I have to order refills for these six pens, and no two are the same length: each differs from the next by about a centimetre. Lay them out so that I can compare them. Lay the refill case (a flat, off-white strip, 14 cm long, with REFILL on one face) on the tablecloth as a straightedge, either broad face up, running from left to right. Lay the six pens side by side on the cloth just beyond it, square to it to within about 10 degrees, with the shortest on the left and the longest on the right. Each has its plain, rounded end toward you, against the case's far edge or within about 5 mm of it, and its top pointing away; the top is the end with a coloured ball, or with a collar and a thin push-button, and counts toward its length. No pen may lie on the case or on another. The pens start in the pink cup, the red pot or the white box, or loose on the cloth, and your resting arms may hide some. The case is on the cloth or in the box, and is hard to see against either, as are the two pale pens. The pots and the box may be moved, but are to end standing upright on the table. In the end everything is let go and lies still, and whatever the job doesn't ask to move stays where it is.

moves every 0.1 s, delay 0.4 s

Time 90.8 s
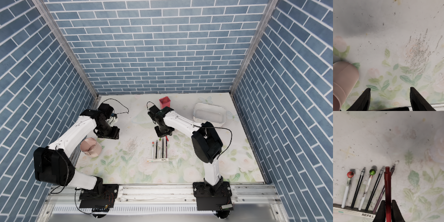C552 R490698356498599515592496538008 L414690349502600509599499486060

R482497485502512499500
R481499484502512499500
R481500483502514499500
R474502481502515500500
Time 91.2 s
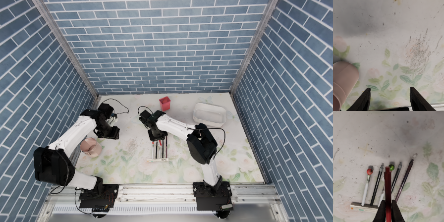C552 R481698349498599513595498530008 L414690349502600509599499486060

R482501485502512500500
R488511489502512499500
R493518495502512500500
R496517499502510500500
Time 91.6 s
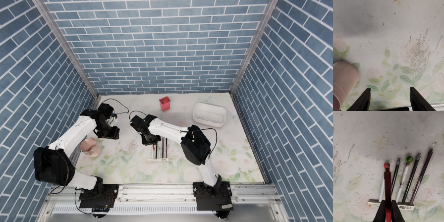C552 R472699343498599512598499521008 L414690349502600509599499486060

R500521501502508499500
R502522501503506499500
R502521502503505500500
R502520502503504500500
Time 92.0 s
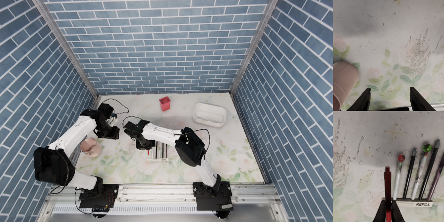C552 R466703338499599512599500511008 L414690349502600509599499486060

R501517503503503500500
R501514503503502500500
R502512502503501499500
R503510502
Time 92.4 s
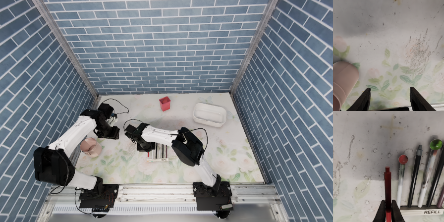C552 R466710338500599511600499506008 L414690349502600509599499486060

R504509501
R504510501
R505509501
R504508501
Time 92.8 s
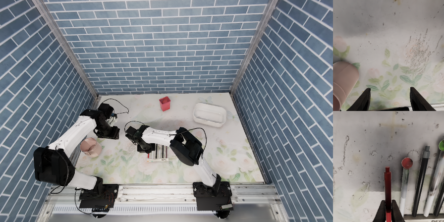C552 R465714338499599512600500505008 L414690349502600509599499486060

R505506501
R505504501
R505503501
R505502501
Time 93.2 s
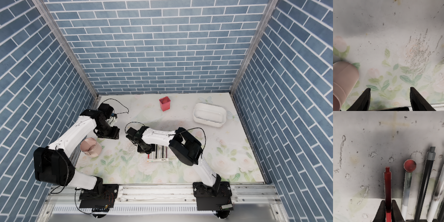C552 R465716338499599512600501505008 L414690349502600509599499486060

R506502501
R506502500
R505502501
R504500502
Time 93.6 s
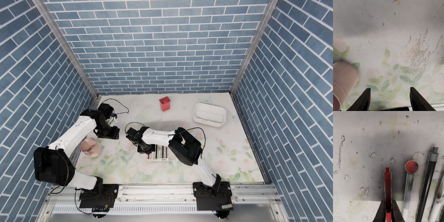C552 R465717338498599512600501505008 L414690349502600509599499486060

R502498503
R502498502
R501498502
R501498501
R500498501
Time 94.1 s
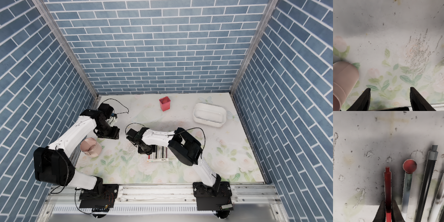C552 R466718338500599513600500505008 L414690349502600509599499486060

R500498501
R500498501
R500498501
R500498500
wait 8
R500500501
R500501501
R500501501500500501509
R500501501500500500509
R500501501500500500507
hold
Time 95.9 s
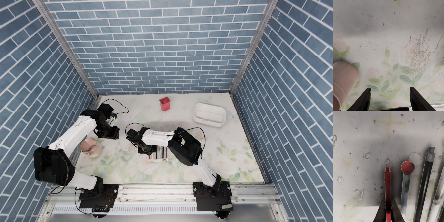C552 R466718338501599514600499504008 L414690349502600509599499486060

hold
hold
R498490500
R498480500
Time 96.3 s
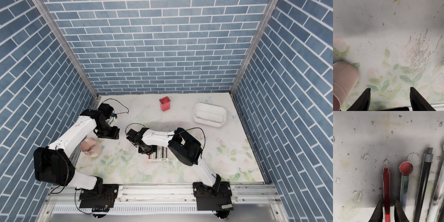C552 R467718338502599515600498504015 L414690349502600509599499486060

R510467503
R523457505
R537464506
R547477507
R551494505497499498500
R548503504497498498511
